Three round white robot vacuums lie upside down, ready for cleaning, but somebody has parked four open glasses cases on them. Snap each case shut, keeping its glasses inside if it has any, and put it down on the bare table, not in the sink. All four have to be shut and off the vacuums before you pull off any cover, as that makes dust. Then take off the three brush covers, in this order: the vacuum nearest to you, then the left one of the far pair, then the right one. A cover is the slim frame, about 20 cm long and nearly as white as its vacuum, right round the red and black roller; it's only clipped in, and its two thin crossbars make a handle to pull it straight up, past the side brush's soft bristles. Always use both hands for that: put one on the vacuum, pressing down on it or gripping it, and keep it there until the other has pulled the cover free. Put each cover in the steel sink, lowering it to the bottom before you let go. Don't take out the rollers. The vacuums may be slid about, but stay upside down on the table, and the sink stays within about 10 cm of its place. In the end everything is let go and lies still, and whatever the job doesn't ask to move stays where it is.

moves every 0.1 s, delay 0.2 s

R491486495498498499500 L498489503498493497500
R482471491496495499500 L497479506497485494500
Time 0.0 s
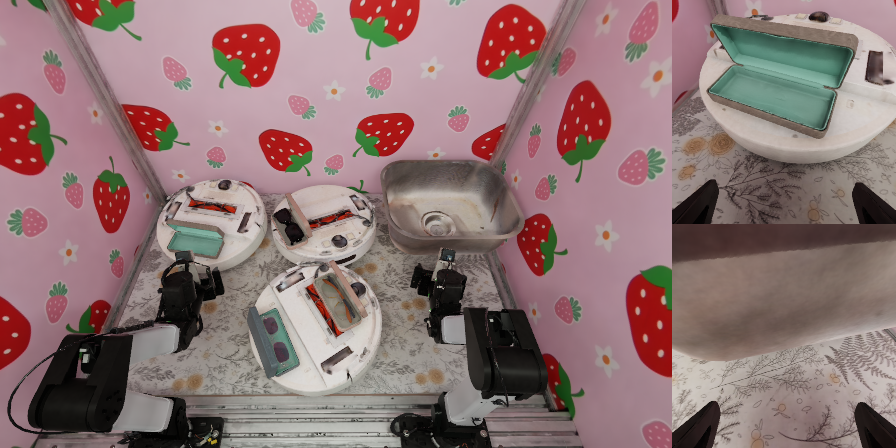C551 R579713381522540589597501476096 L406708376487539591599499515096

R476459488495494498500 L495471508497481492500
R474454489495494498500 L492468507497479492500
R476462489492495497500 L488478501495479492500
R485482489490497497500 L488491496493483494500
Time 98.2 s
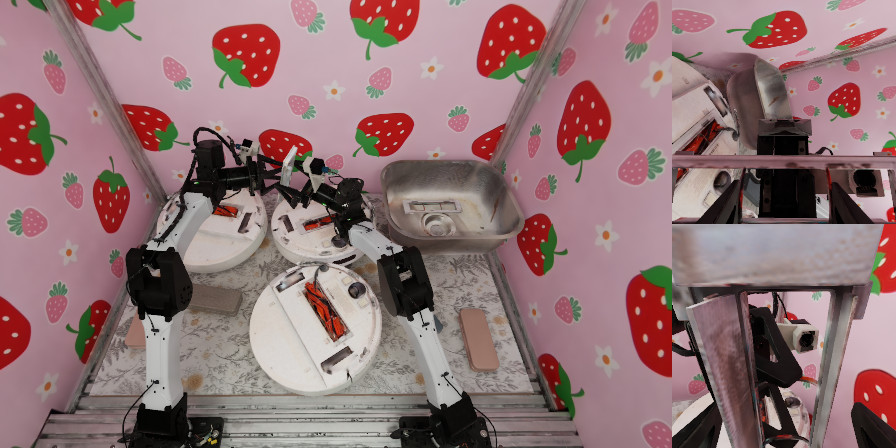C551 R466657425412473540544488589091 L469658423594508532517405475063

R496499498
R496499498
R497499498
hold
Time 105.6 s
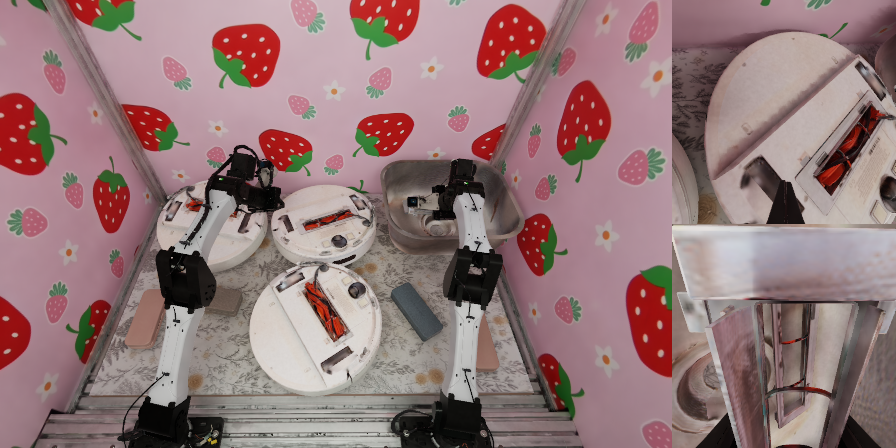C551 R587708439499581558500442581061 L463695428556570545583455466000

R500515503
R499519500
R498517499
R499515499
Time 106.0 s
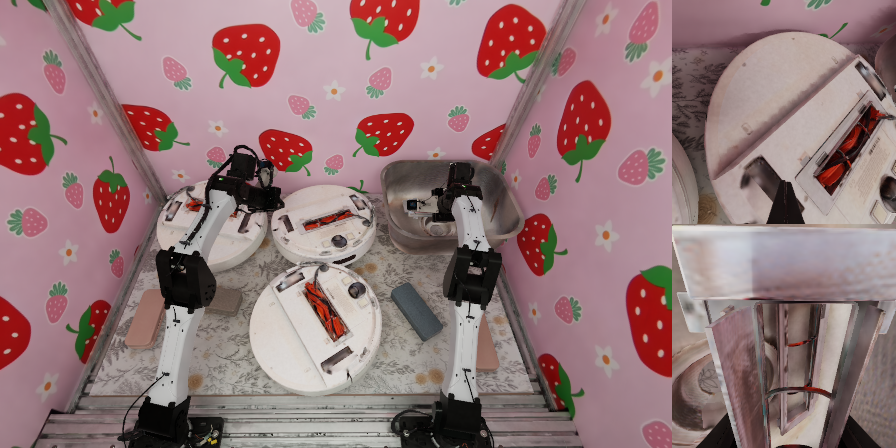C551 R588711440502581559499441581061 L463695428556570545583455466000

R499515499
R498516498
R498513498
R498509498
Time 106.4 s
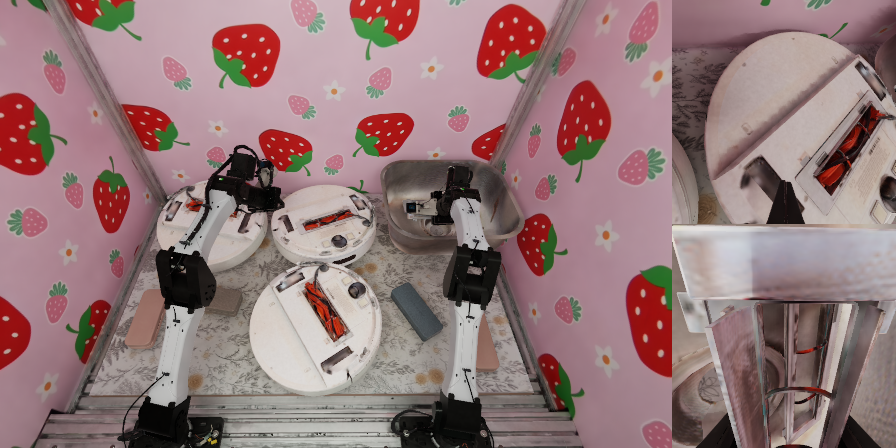C551 R589715440502581559499441581061 L463695428556570545583455466000

R499504498
R498505497
R498505496
R498504497
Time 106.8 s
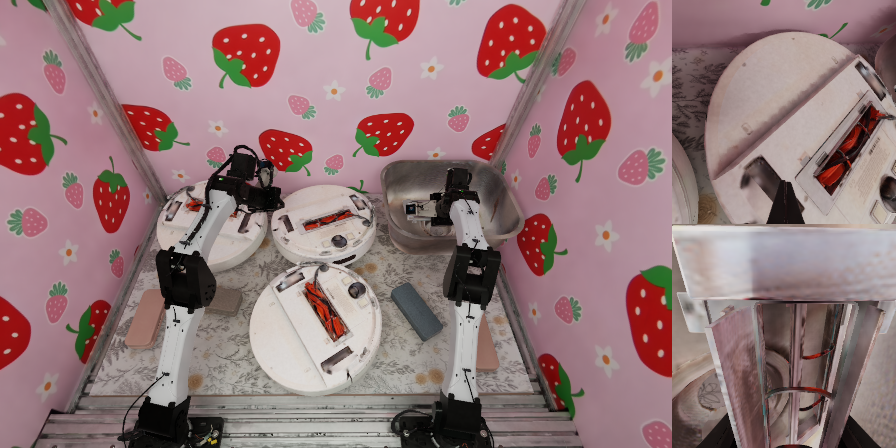C551 R589716440502581559499441581061 L463695428556570545583455466000

R498500498
R498500497500499501517
R498500497500499501517
R498501497499499501514
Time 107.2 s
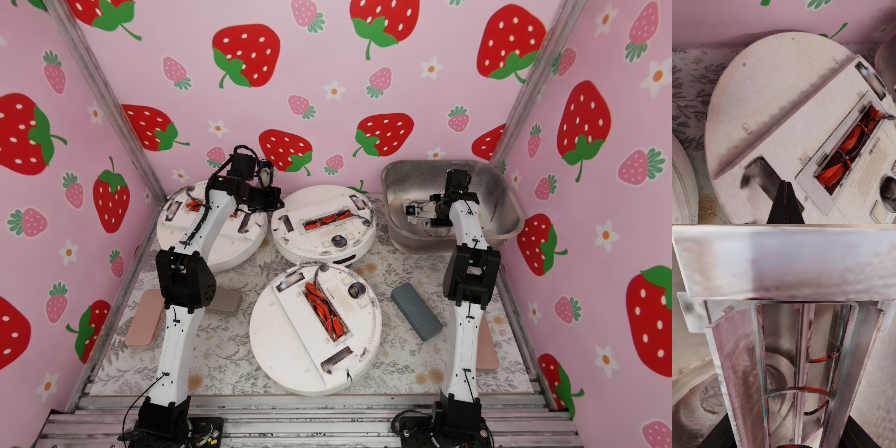C551 R589717440502581559499441581062 L463695428556570545583455466000

R498505494496500501500
R498505493496500502500
R498505494496500501500
R498504495497500501500
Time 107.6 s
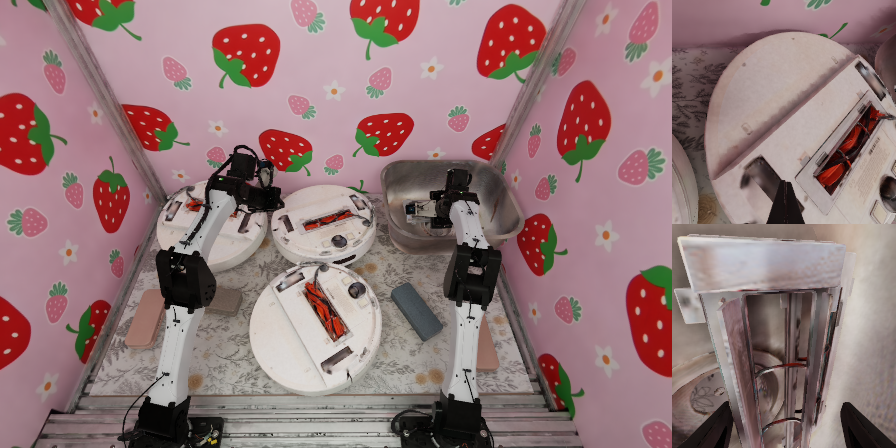C551 R588716441502579561498439579076 L463695428556570545583455466000

R498504495497500501500
R499504497
R499504497
R499504498
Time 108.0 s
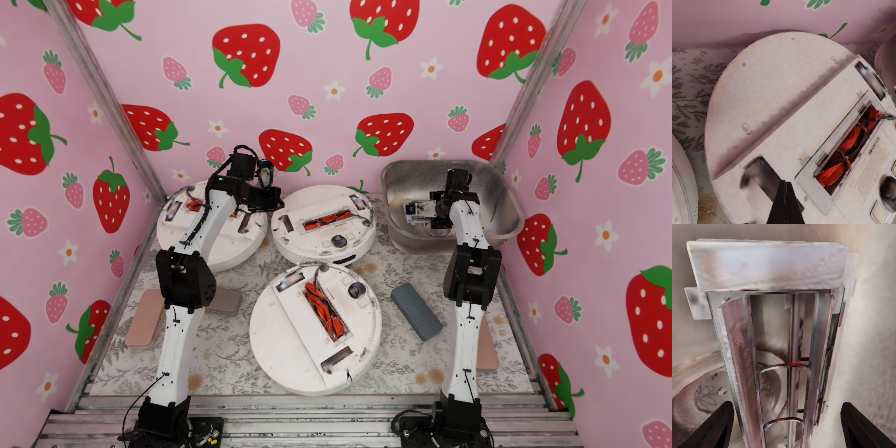C551 R588716441501580560499440580077 L463695428556570545583455466000

R499503499
R499503499
R500503499
R500503499
R500503499
R499503499
R499503499
R500503499
R500503499
R500503499
R500488499501500500500
R499473499503500500500
R500471500
R500457501505500500500
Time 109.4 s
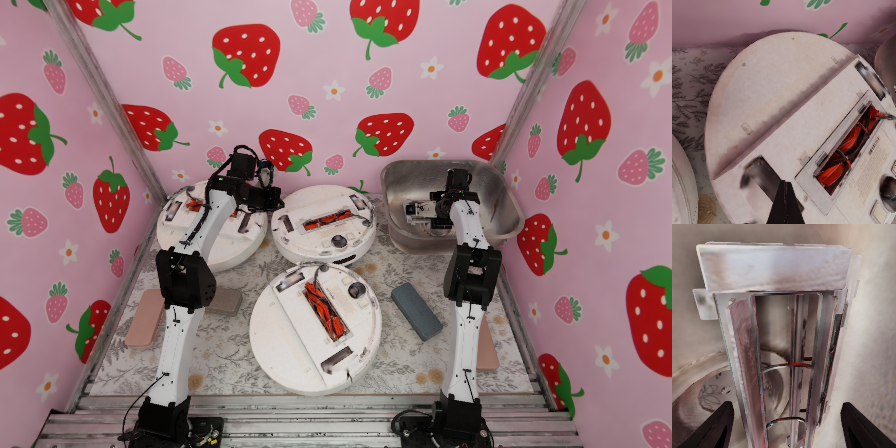C551 R588716440501580559499441580077 L463695428556570545583455466000

R501441505509500499500
R502439511512500498500
R496433513515503501500
R490432511516506504500
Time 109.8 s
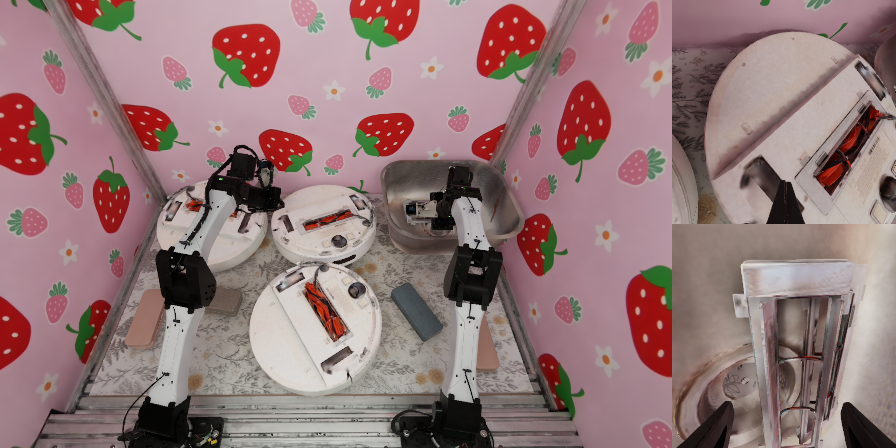C551 R587713436499584555500445584077 L463695428556570545583455466000

R486430510516507506500
R482418510519509508500
R484424512519506506500
R481420513520507507500
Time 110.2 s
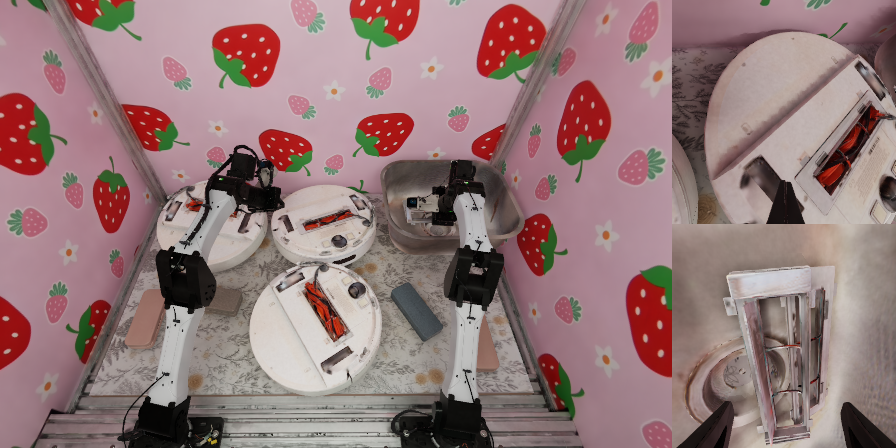C551 R586707435498583555508445583077 L463695428556570545583455466000

R480421511520509509500
R485431511518507507500
R481425510520508508500
R478421509520509510500
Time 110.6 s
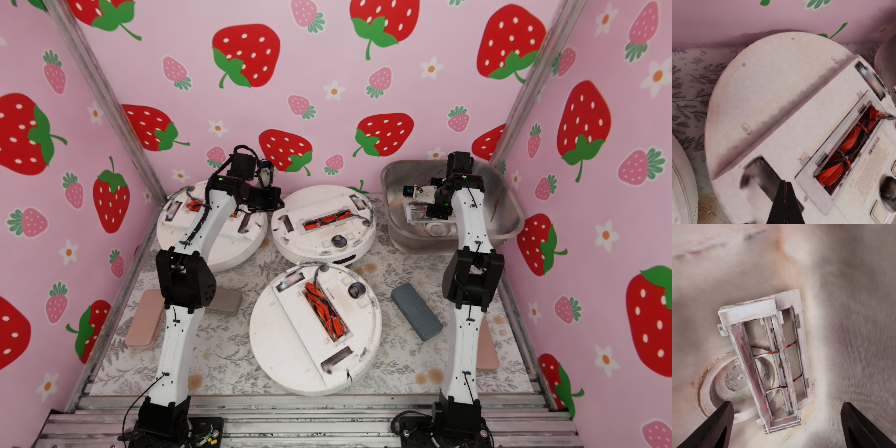C551 R580697435496580559519442579077 L463695428556570545583455466000

R483429510519508508500
R486434511519506506500
R480435509518507507500
R471432506517508509500
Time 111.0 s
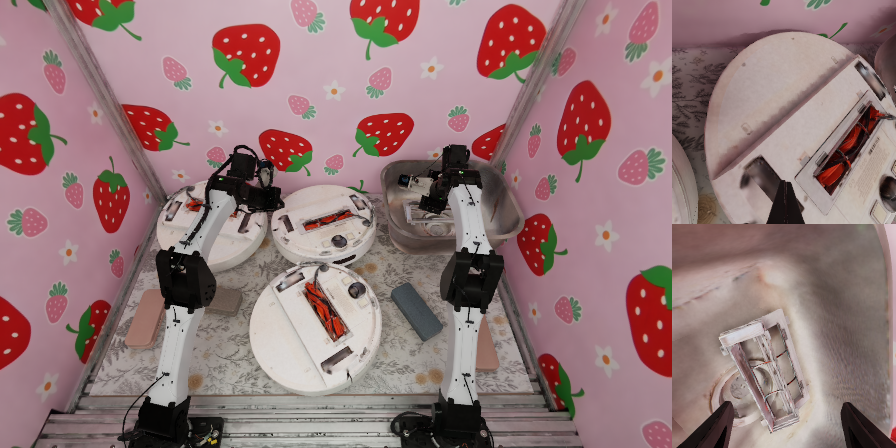C551 R574689435494578563530441575077 L463695428556570545583455466000

R465430504517508510500
R459435502514509512500
R459440502513511514500
R465444502512512514500
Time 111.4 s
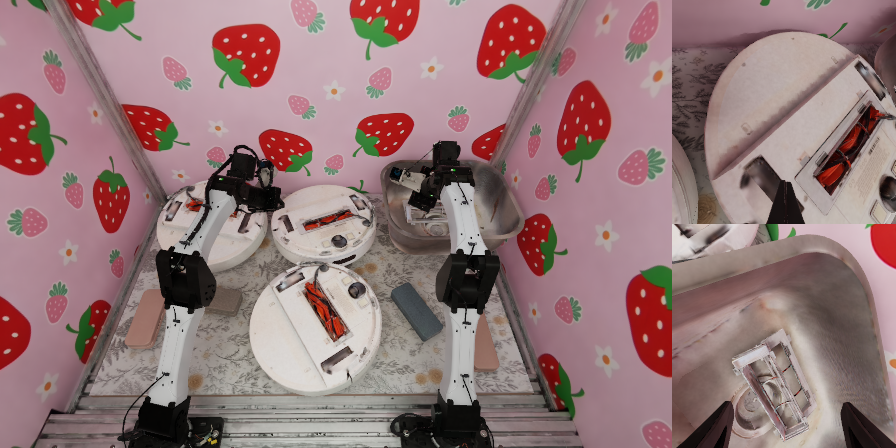C551 R567685434491577564538444573077 L463695428556570545583455466000

R465454502510513513500 L500506500499500500500
R464457501509513513500 L501512501498500500500
R466456503510512512500 L501516501497500501500
R465461504511513512500 L501519502497501501500
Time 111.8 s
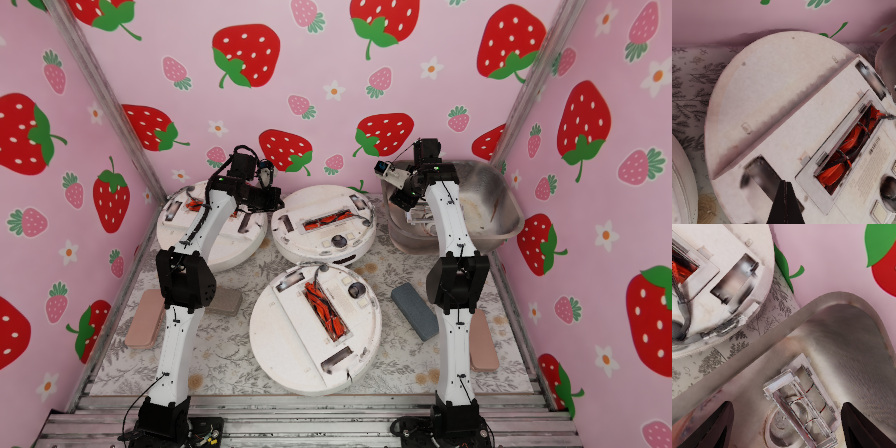C551 R551683431486578561552454571077 L463696428556570544583455467000

R461470503510512513500 L501526503496500501500
R468472505511511511500 L501528503496500501500
R469469509513513512505 L502530503496500501500
R470465513515515513505 L501530503496500501500
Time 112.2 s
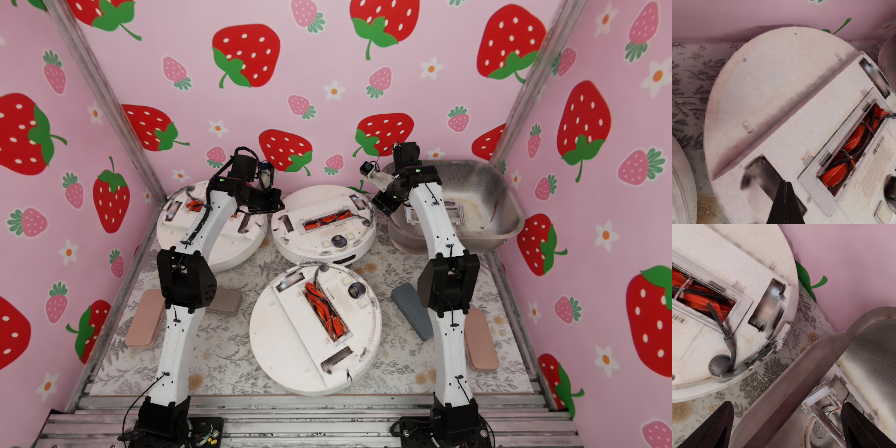C551 R539687426484581556563465569077 L463697428556571544583455467000

R468465514515516514500 L501531504496500501500
R463466514515515515500 L501531504497500501500
R461468514514515515500 L501531503497500501500
R461470513514515516500 L501529503
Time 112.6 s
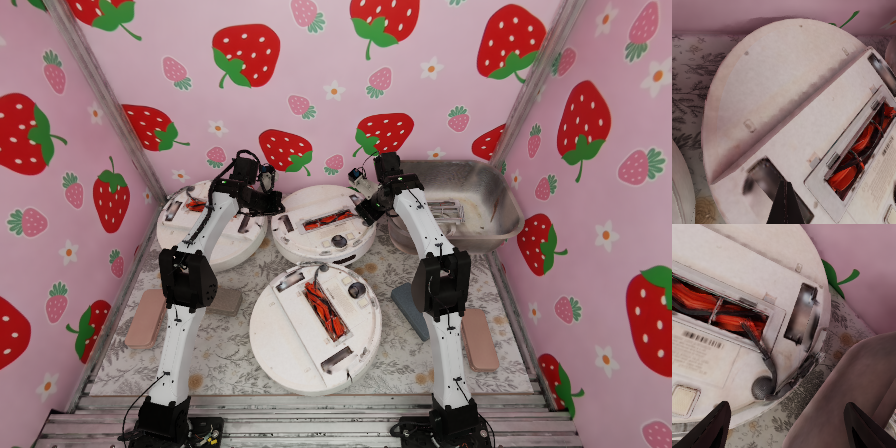C551 R529694423483583553573475563081 L463701428555572543583455468000

R471465516515513513500 L501521504
R470468516515513513500 L501517504
R470466518515513514500 L501517504
R469470518514513514500 L501518502
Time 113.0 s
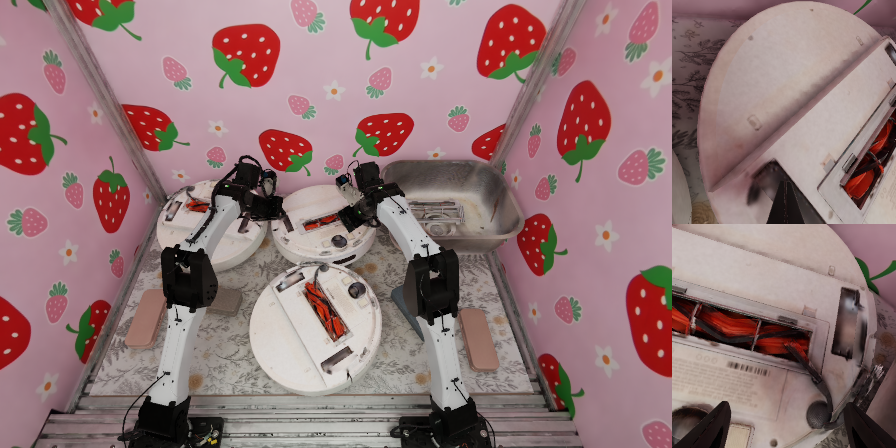C551 R517700420481584551582485556081 L463706428555573541583454469000

R470470517514511513500 L501514503
R477469519515509511500 L501511503
R482472520514508509500 L501509503
R484471520514508508500 L500511502
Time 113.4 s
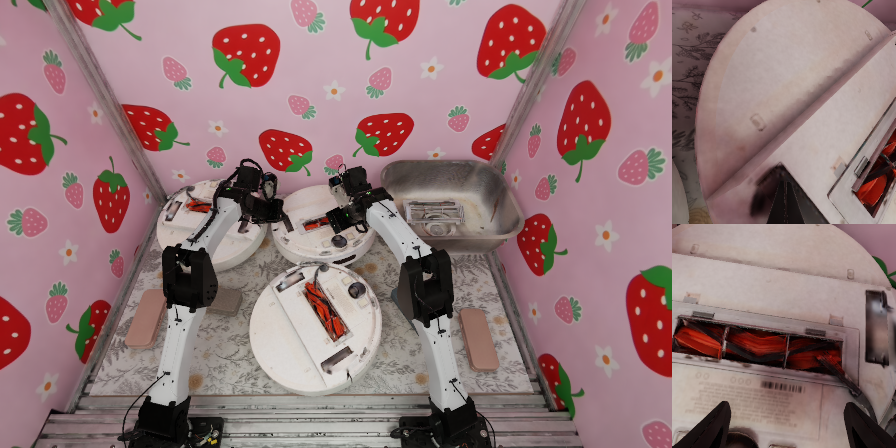C551 R509702418478583551587493548081 L463709428555573541583454469000

R484470521515507508500 L500512501
R484472521514506507500 L500512500
R484474520514505506500 L499513498497500501500
R486474520514505506500 L498514497497499502500
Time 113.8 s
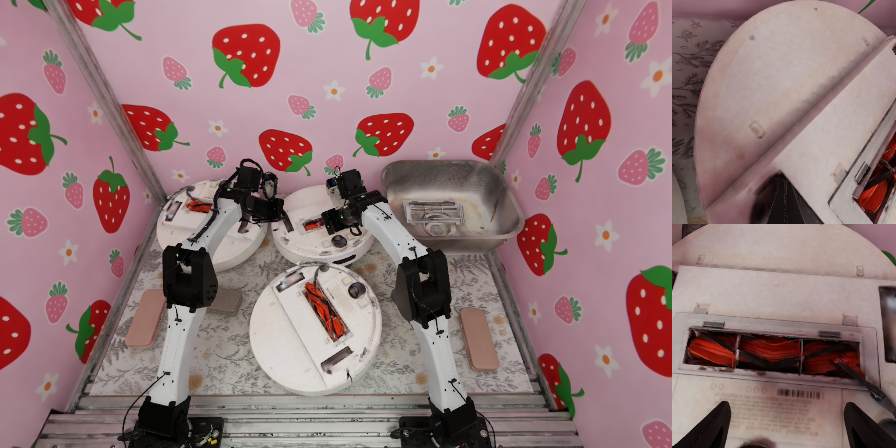C551 R506703418478582552590498543081 L463709430556571542583454468000

R486476521514505506500 L498515497497499502500
R486478521513504506500 L498516496496500502500
R488476521513504505500 L498515495496499502500
R490476521513503504500 L498515495495499502500
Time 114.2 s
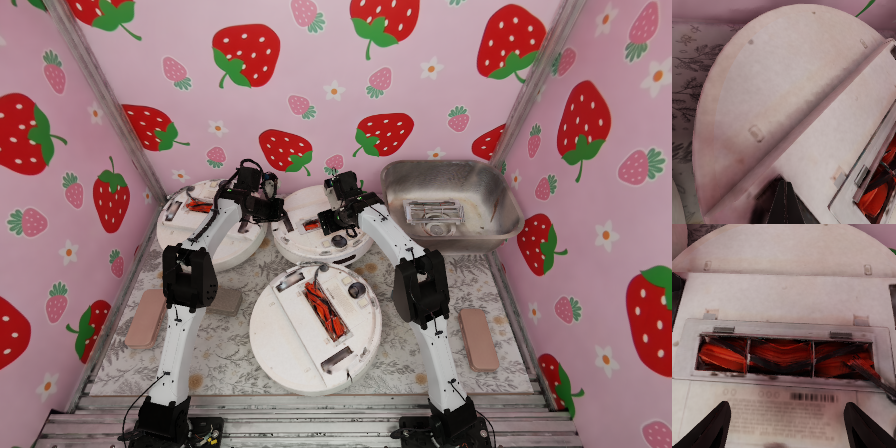C551 R503703417477582552592500540081 L464709430556570543583454467000

R491476522514502503500 L498515495495499502500
R492475522514502503500 L498515495495500502500
R493474522514502503500 L498515495495500502500
R492474522514502503500 L497515495495499502500
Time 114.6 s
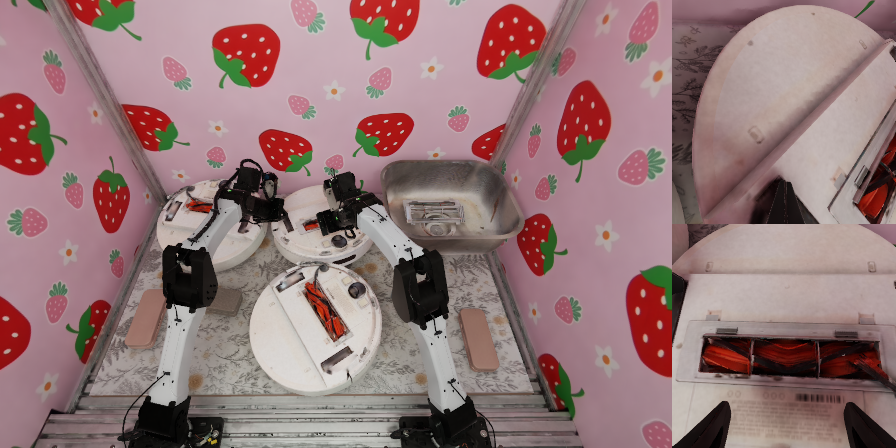C551 R502703417477582552592501539081 L464709430557570543582454467000

R492476521513501503500 L498514495496499502500
R493478518512501503500 L498514496496499502500
R495481515509501503500 L498514496496500502500
R497486510507500502500 L499513495496500502500
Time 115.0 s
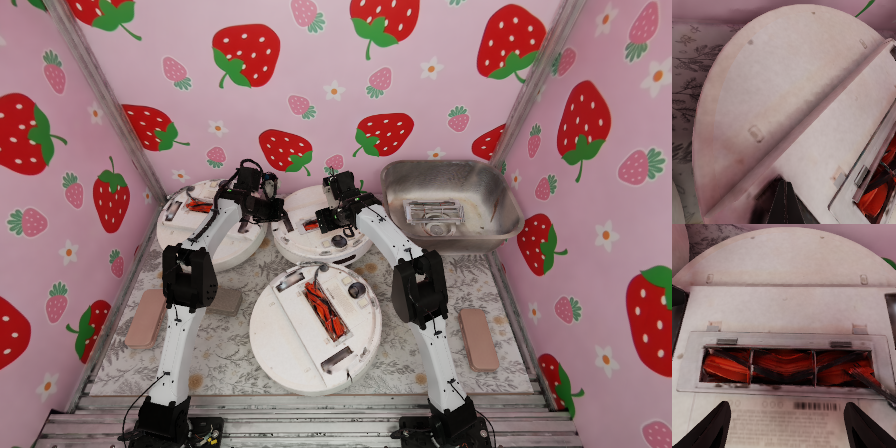C551 R502701419477579557592499538081 L464709430556570543582454467000

R498490506504500502500 L499512497497500501500
R499496503 L499512497497500501500
L499511497497500501500
L499511497497500501500
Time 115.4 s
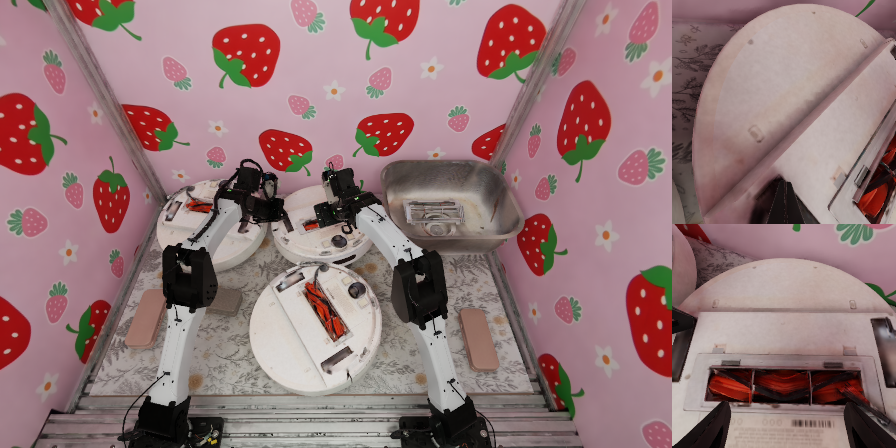C551 R500697423476575562593499537081 L464709430556570543583454467000

L499511497497500501500
L499511497497500501500
L499510497497500501500
L499510497497500501500
L499510497
L499510497
L500509497
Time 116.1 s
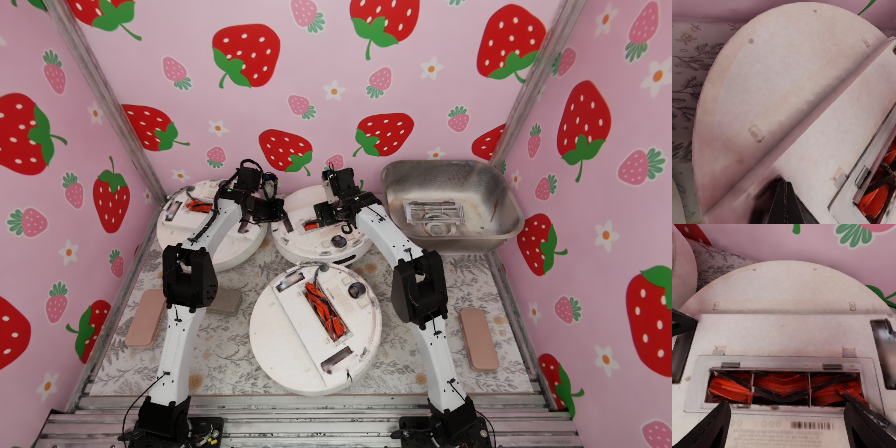C551 R500697423476574563593499537081 L464709430556571543583454467000

L500509497
L499509497
L499509497
L500509497
L499509497
L499509497
L500509497
R496510503500501499500 L499509497
R492520507 L499509497
R491528509 L499509497
R490536509500502499500 L499509497
R492533506 L500509497
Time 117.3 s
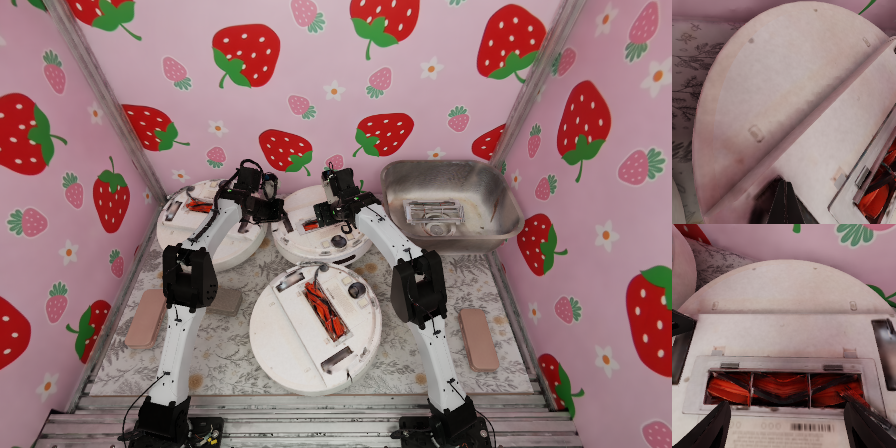C551 R500699424476575562593499537081 L463709430556571543583454467000

R495528504 L500509497
R497527502 L499509497
R498528502 L499509497
R498523502 L499509497
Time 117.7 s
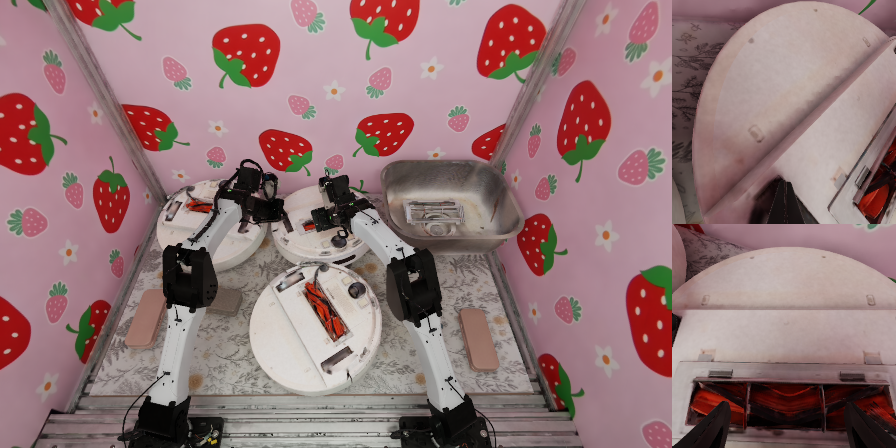C551 R498706425476575562593498537081 L463709430556571543583454467000

R498518501 L499509497
R499515501 L500509497
R499516499 L500509497
R500516499 L499509497
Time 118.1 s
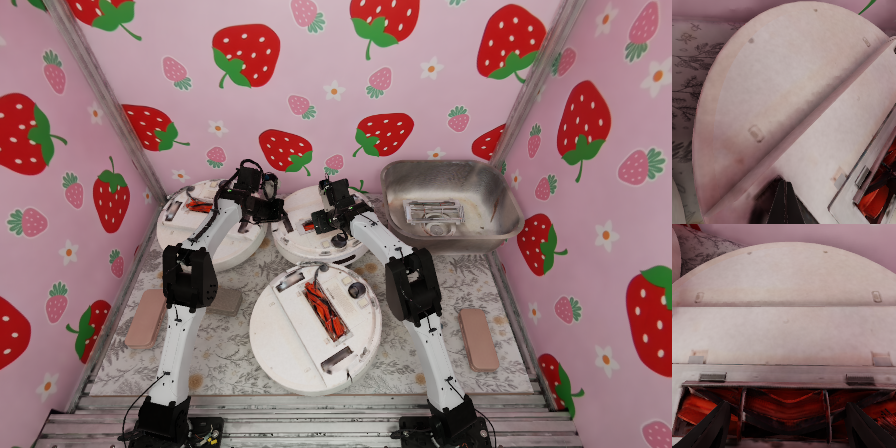C551 R498708426476574563593498537081 L463709430556571543583454467000

R500517498 L499509497
R500514498499501499462 L500509497
R500513498498501499462 L500509497
R500513496497500499478 L499510497
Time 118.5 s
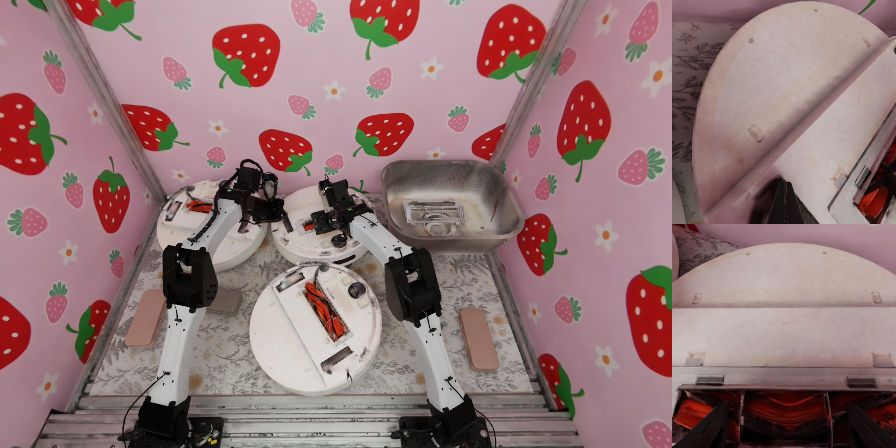C551 R498709426477573564593498536073 L464709430556571543583454467000

R503512497497501499482 L499510497
R503512497497500499482 L499510497
R503512497497500499482 L499510497
R503504496497500499490 L499510497
R503495496497501499490 L499510497
R503487496497501499490 L499510497
R503478495497500499490 L499510497
R503468495497500500490 L499510497
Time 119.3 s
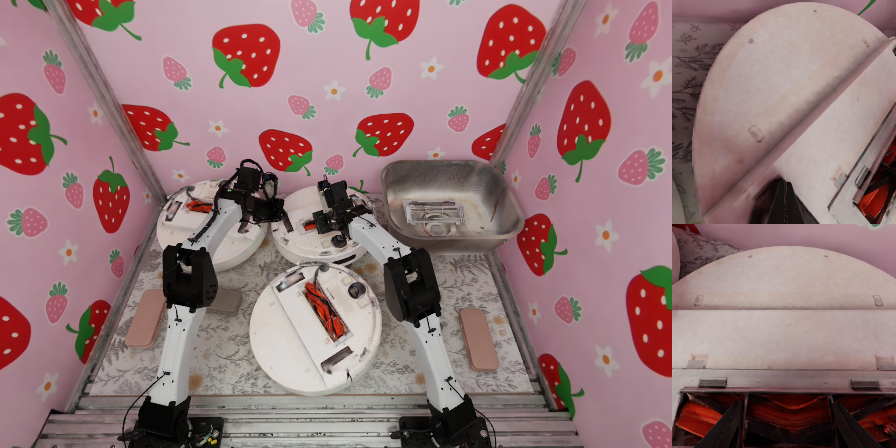C551 R497709426477572565593497536062 L464709430556571543583454467000

R504458494 L499509497
R504459494 L499509497
R504465495 L500509497
R504475496 L500509497
